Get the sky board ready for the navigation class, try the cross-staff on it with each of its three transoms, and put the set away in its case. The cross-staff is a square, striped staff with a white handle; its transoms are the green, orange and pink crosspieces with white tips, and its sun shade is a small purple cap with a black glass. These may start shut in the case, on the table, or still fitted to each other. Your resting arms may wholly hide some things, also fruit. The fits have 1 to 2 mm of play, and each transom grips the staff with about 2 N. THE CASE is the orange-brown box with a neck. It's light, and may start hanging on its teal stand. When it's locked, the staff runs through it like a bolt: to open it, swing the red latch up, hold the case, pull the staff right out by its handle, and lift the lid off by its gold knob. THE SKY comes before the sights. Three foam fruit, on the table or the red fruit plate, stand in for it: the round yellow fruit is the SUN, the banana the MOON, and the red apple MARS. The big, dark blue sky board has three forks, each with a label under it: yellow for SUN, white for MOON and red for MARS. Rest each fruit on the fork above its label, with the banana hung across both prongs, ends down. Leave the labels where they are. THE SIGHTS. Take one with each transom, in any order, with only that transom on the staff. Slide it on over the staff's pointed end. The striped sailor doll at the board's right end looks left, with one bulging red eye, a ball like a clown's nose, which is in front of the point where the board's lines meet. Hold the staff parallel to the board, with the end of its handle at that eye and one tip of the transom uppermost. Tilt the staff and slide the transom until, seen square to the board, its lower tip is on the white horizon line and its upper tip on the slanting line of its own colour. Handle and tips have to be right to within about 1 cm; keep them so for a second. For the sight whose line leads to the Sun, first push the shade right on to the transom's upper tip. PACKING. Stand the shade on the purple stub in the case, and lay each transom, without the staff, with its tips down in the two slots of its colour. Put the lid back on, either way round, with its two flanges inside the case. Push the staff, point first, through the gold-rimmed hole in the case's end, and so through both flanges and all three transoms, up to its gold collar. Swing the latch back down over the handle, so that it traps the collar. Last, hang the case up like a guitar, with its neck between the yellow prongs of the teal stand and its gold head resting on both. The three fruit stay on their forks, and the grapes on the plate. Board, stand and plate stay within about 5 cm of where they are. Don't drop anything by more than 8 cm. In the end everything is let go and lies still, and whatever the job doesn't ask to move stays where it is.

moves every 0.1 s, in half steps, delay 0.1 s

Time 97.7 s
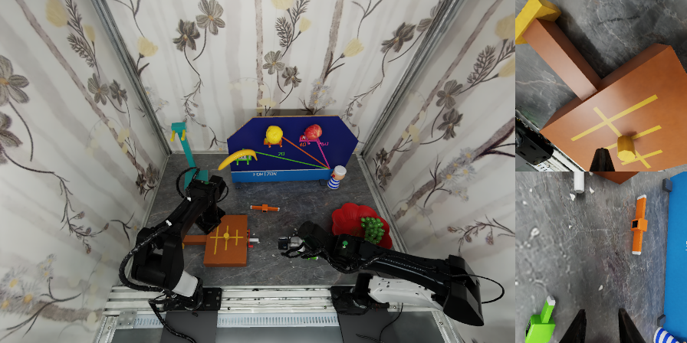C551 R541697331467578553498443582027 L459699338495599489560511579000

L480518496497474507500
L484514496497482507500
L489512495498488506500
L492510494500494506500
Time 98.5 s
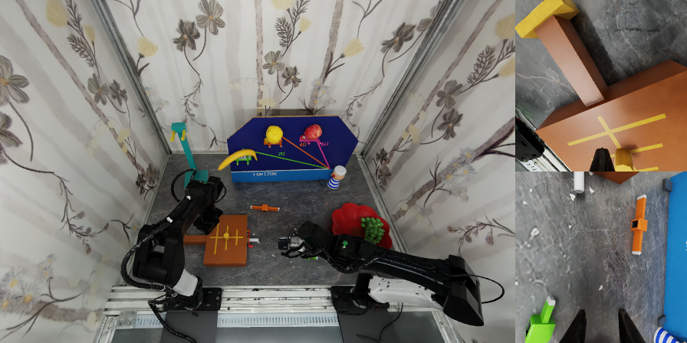C551 R541697331467578553498443582027 L457701338494599487548514587000

L497502497
hold
hold
hold
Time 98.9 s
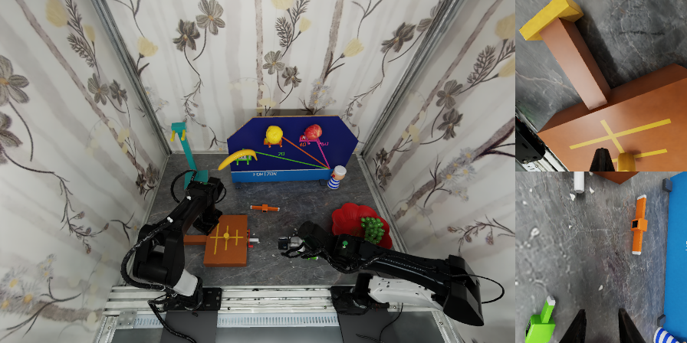C551 R541697331467578553498443582027 L456701338493599487547515587000

hold
L499516497
L496532494
L496538494
L497526501
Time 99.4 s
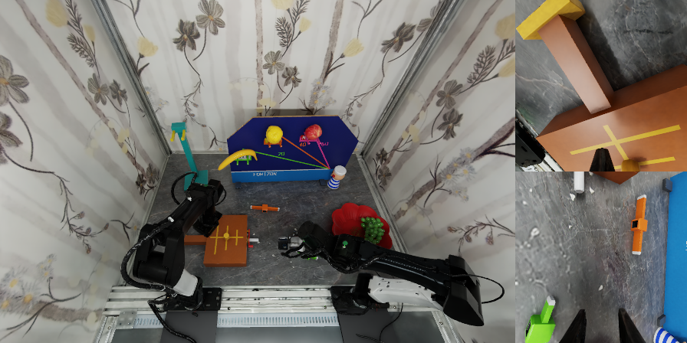C551 R541697331467578553498443582027 L456705336492599486547516587000

L499520508
L499518508
L498520504
L497520503500502500500
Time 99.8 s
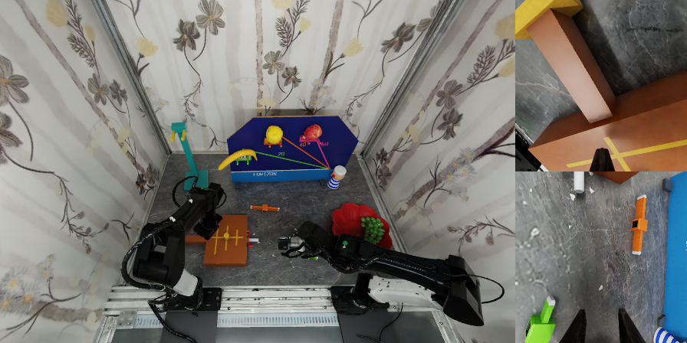C551 R541697331467578553498443582027 L456708336492599487547515587000

L497520503
L497520503
L496520500
L496516500
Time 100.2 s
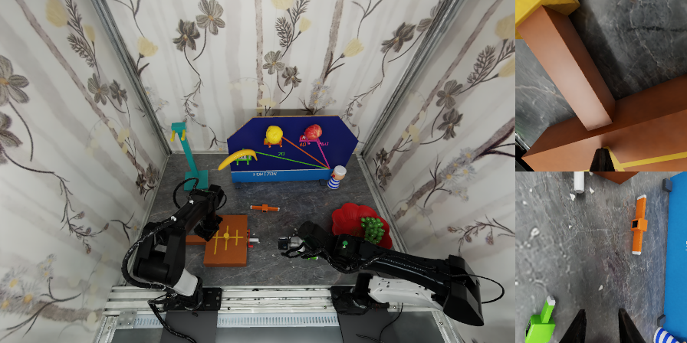C551 R541697331467578553498443582027 L455711336492599487547515587000

L497510503
L497506503
L497504503
L497504501
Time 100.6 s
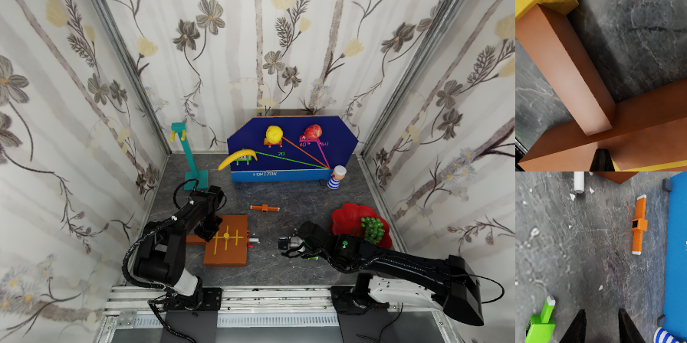C551 R541697331467578553498443582027 L455712336492599487547515587000

L497504501
hold
hold
hold
hold
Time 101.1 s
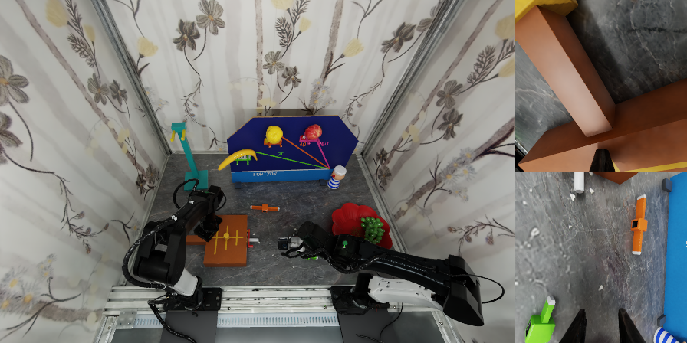C551 R541697331467578553498443582027 L455712336492599487548515587000

L498508499
L498508499
L500508500
L500508500
L497532497
L497538497
L495542496
L495546491
L495550491
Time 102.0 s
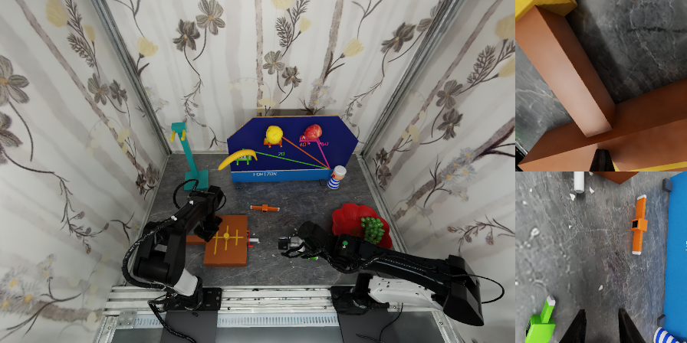C551 R541697331467578553498443582027 L455712336493599488548514587000

L494550493
L496548494
L496550494
L494552493
L494554493
L494554493
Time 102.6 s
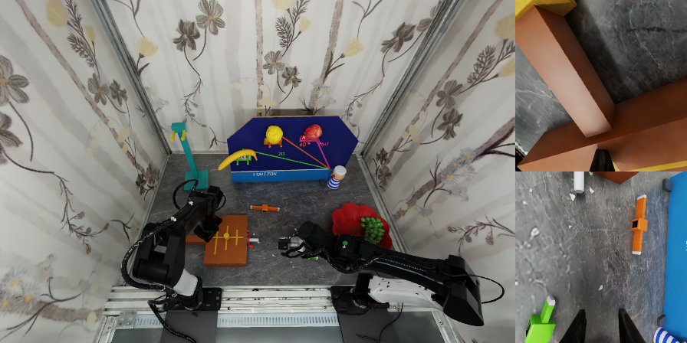C551 R541697331467578553498443582027 L455712336493599489548513587000

L496554494
L495554496
L496556494
L494556493
L494556493
L494556493
L494558493
R472512495500494506500 L494558493
R445524492499490513500 L494558493
R433530489497488516500 L494558493
